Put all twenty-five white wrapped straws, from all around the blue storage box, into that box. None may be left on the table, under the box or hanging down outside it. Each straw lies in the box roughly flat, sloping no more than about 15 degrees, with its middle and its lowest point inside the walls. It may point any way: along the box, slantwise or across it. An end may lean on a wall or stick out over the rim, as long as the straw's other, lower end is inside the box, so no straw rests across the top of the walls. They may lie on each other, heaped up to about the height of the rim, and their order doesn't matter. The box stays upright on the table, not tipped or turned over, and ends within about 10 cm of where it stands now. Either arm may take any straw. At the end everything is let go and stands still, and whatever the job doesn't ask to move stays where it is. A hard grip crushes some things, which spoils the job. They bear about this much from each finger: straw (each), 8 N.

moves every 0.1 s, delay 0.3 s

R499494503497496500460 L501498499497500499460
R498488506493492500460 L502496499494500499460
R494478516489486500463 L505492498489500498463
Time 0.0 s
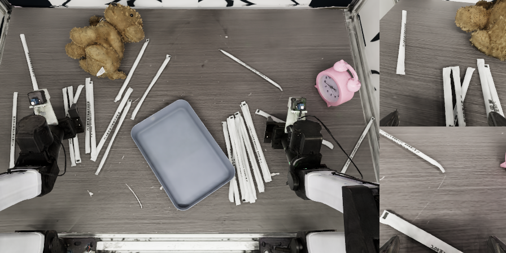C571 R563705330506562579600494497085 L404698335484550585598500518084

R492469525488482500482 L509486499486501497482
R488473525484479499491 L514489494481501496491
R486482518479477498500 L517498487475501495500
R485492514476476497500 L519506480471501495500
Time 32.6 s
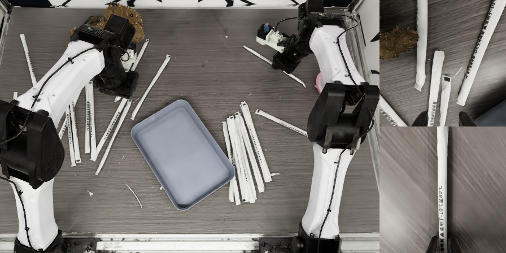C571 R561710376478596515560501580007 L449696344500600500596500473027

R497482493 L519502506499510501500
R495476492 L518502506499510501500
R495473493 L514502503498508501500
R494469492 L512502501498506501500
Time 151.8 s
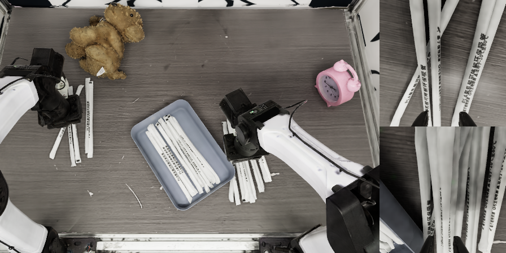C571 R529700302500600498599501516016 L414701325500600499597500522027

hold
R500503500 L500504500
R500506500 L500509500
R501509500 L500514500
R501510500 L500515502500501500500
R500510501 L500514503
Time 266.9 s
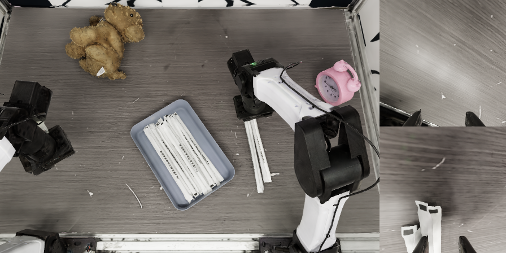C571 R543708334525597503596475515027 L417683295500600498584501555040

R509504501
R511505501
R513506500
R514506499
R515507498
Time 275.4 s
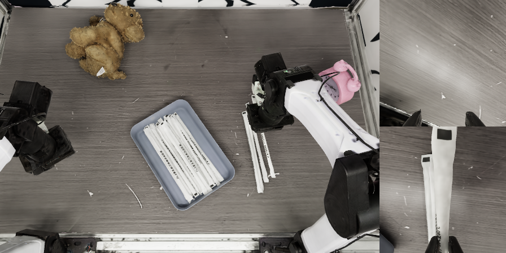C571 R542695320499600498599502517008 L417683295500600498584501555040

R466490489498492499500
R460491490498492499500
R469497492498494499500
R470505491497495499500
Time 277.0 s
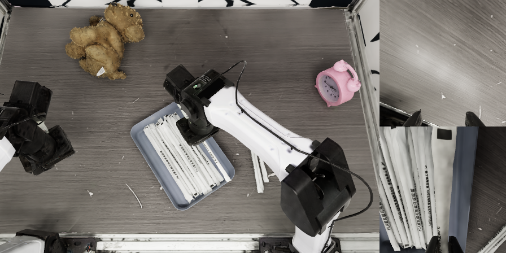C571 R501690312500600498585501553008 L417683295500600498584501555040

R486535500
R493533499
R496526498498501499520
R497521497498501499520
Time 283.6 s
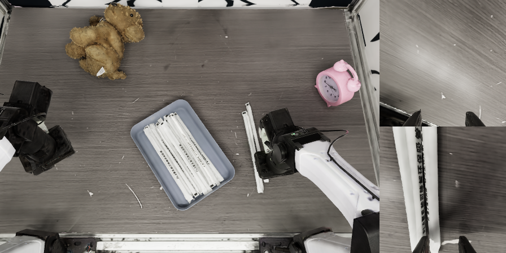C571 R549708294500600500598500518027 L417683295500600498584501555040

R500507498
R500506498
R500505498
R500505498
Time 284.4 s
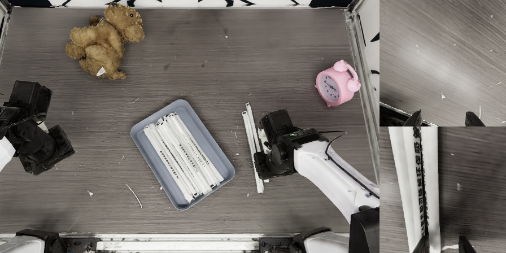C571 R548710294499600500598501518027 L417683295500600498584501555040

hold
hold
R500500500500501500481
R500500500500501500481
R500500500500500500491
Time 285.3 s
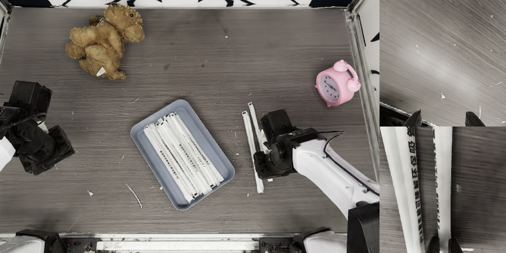C571 R549710294500600499599500517007 L417683295500600498584501555040

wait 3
R501490500
R503480500
R509464501
R514450505
R513458504
R509474499
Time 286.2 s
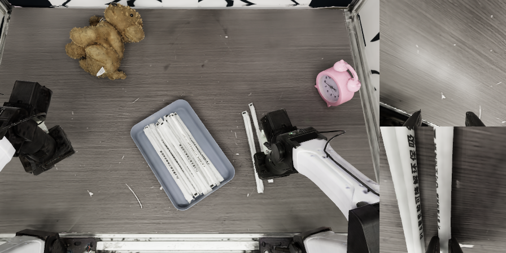C571 R549708293500600497599500517007 L417683295500600498584501555040

R505490492497499499500
R503494494
R502494498
R502494501
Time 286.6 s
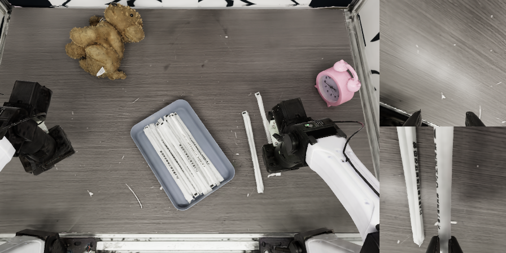C571 R551699295500600499599501517007 L417683295500600498584501555040

R502494502
R501495503
R501496503
R500497502
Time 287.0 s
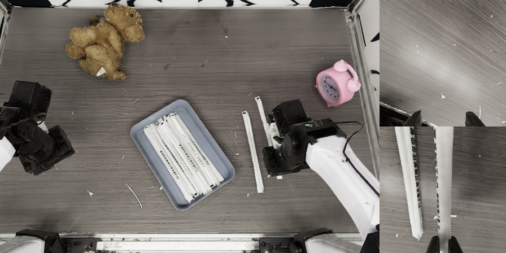C571 R552698294500600497599500517007 L417683295500600498584501555040

R500498502
hold
hold
hold
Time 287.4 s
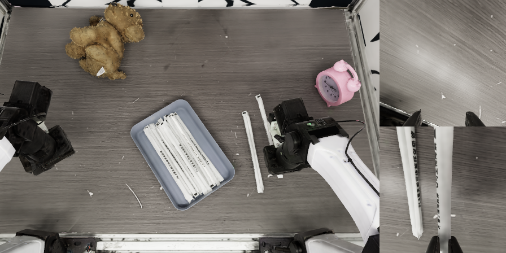C571 R552697294500600498599501517007 L417683295500600498584501555040

R490492499500497500500
R479484497500493500500
R467482495501490500500
R460485492500490500500
R459489489498491499500
R473495491498496499500
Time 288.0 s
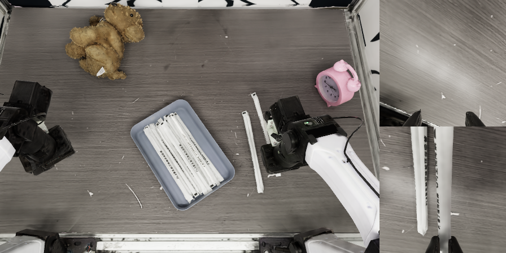C571 R546693295499600500597501525007 L417683295500600498584501555040

R472499492497497498500
R469504490496496498500
R460503491497493498500
R470503494498495499500
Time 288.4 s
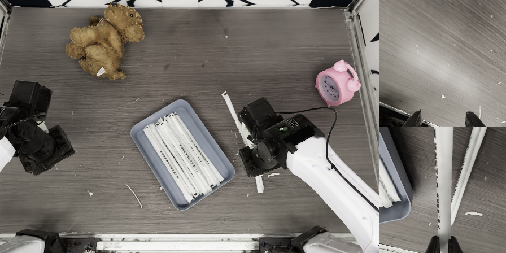C571 R535689293498600501594501535007 L417683295500600498584501555040

R471506494498496498500
R467510493498495498500
R459513493498493498500
R469512495499495499500
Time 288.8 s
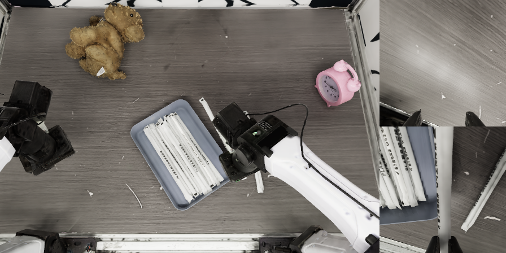C571 R524688291499600500590501544007 L417683295500600498584501555040

R471518498500496499500
R470524498500495500500
R468527499500495499500
R472532499501497500500
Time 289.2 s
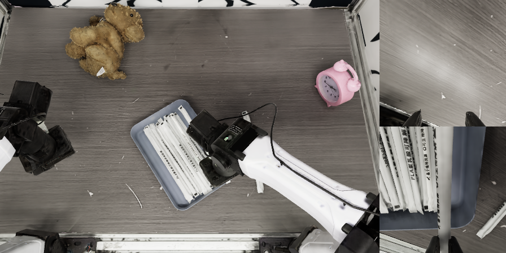C571 R514690289500600498586501551007 L417683295500600498584501555040

R478534501
R486530502
R493528500
R498522499499501499521
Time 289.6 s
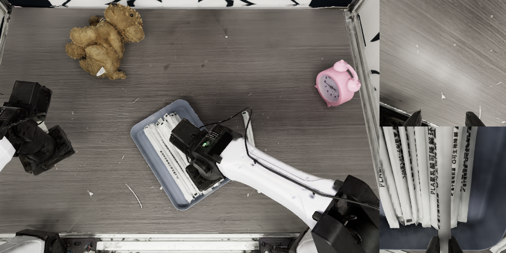C571 R505698288500600498582501557007 L417683295500600498584501555040

R499518498499501498521
R504507500500503497511
R508498501500505496500
R517491511501508494500
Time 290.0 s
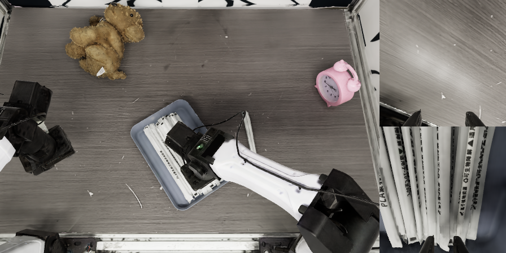C571 R503701289499600499583501556027 L417683295500600498584501555040

R524484519502511493500
R524485520503510494500
R528488522503510493500
R531490522502510492500
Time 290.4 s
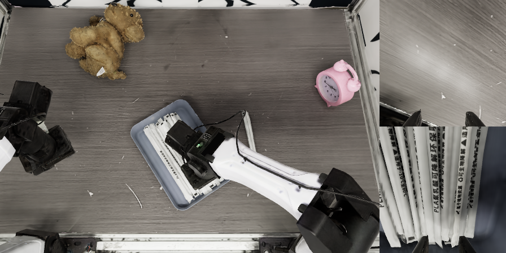C571 R505700290501600499585500553027 L417683295500600498584501555040

R534489527503511492500
R526493520502508493500
R527497519502507492500
R529500521501507492500
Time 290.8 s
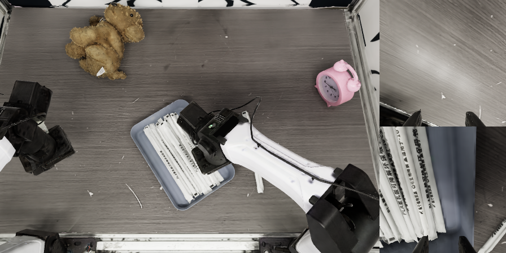C571 R513696298505600501590495543027 L417683295500600498584501555040

R534501527501508491500
R527503522500506492500
R527508520499506491500
R528511521499506491500
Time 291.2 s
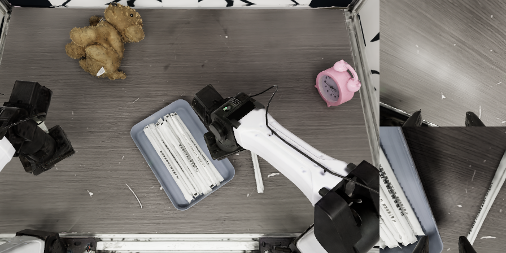C571 R521692306509599504594490533027 L417683295500600498584501555040

R531512524499508491500
R528512521499507492500
R521515516499505492500
R516518511499503493500
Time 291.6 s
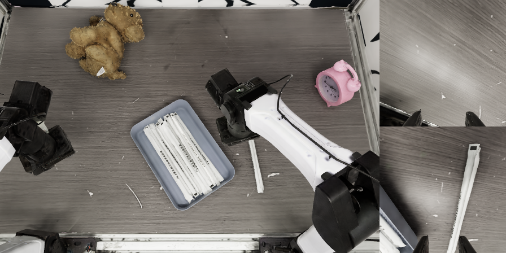C571 R529692314515599504596485524027 L417683295500600498584501555040

R513519510498503494500
R511519510499502495500
R511517511500502496500
R509515510500502496500
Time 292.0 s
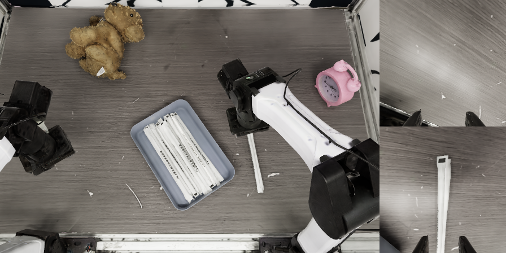C571 R535694319520598503596480518027 L417683295500600498584501555040

R508515509500502496500
R507515508500501496500
R507515509500502496500
R507514508500501496500
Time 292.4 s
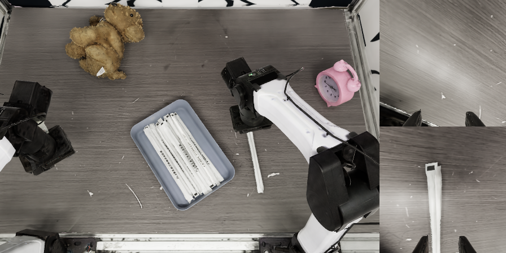C571 R538697321522598502596478515027 L417683295500600498584501555040

R505512506500501497500
R504510504
R503509503
R503509502
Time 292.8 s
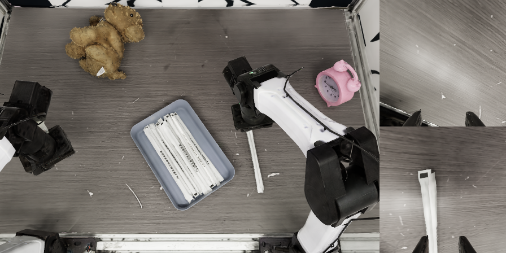C571 R540699323523597502596477513027 L417683295500600498584501555040

R503509502499500497500
R502509501
R502506500
R501502501
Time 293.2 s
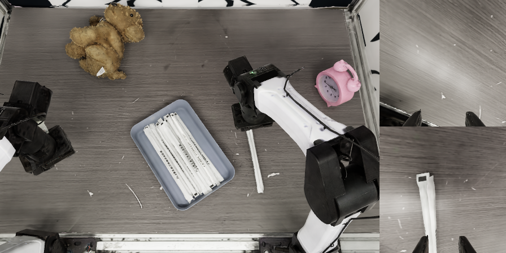C571 R540700324524597502596476513027 L417683295500600498584501555040

R500500500
hold
hold
R500502502
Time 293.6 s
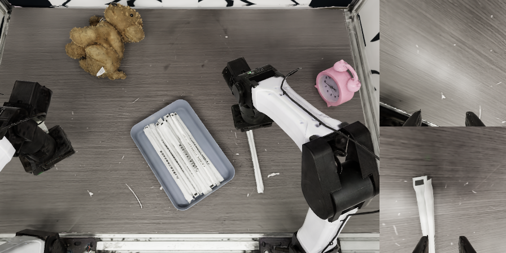C571 R541701324525597501596475513027 L417683295500600498584501555040

R500503504
R500504505
R500506506500501500500
R500507506
R499508505
R499508505501501500500
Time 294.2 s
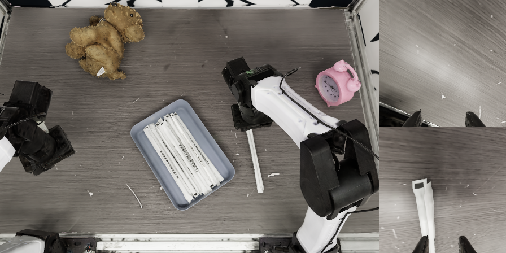C571 R541703325526597501596474513027 L417683295500600498584501555040

R499507504
R500508503
R500509501
R501508500
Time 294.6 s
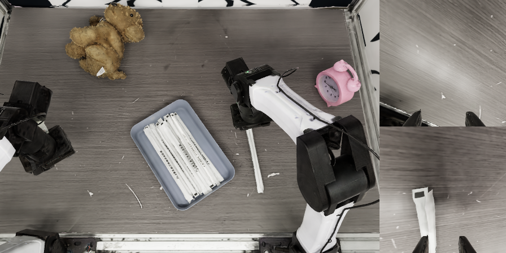C571 R541705326526597501596474513027 L417683295500600498584501555040

R502508498
R502508496
R502509496
R503510495
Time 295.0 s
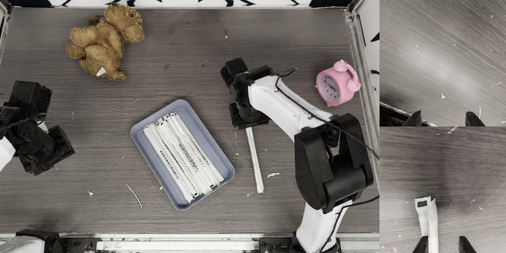C571 R540706327525597503596475512027 L417683295500600498584501555040

R503511494
R503510494
R503510495
R503510495
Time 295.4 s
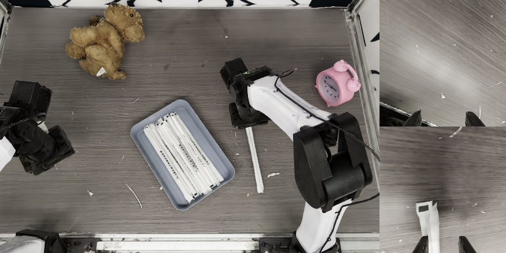C571 R540707328525597503596475512027 L417683295500600498584501555040

R503510495
R500500500500500500500
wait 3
R501501501
R503501501
R506501501
R508502502
R512501502
R515501502
R518501501
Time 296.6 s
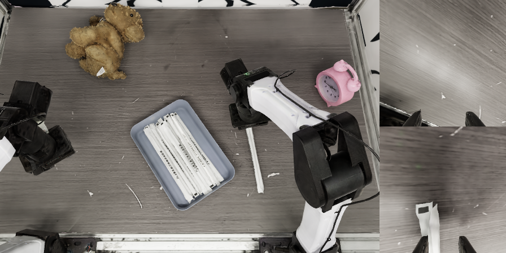C571 R540708328525597503596475513027 L417683295500600498584501555040

R518500500
R518499499
R518499497
R514499498
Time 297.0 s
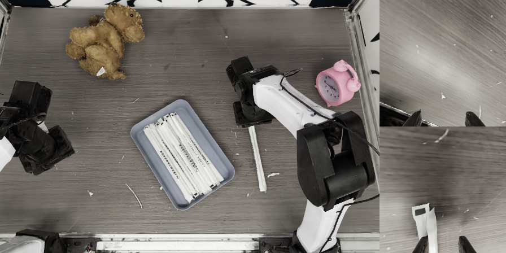C571 R544708329524597503596475512027 L417683295500600498584501555040

R511499498
R506499499
R504499498
R503491497
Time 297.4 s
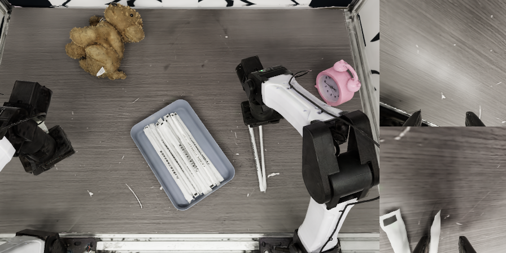C571 R548709329525597502596475511027 L417683295500600498584501555040

R503484497
R497476495500500508500
R490470493499500515500
R483465493499500522500
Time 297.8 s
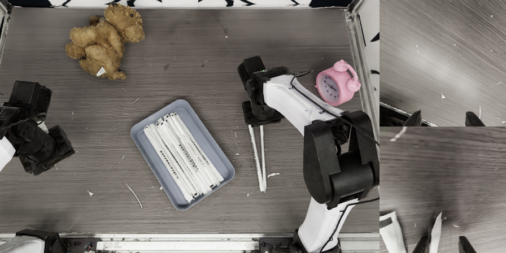C571 R549709330525597502596475512027 L417683295500600498584501555040

R478464493498499526500
R480473493498499521500
R485484493498498514500
R488491493498498509500
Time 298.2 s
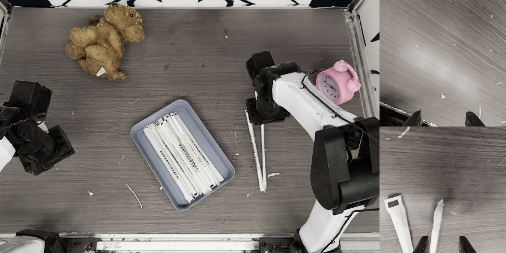C571 R548703329512599501599488511027 L417683295500600498584501555040

R491493494499498506500
R500500500500500500500
R500500500
hold
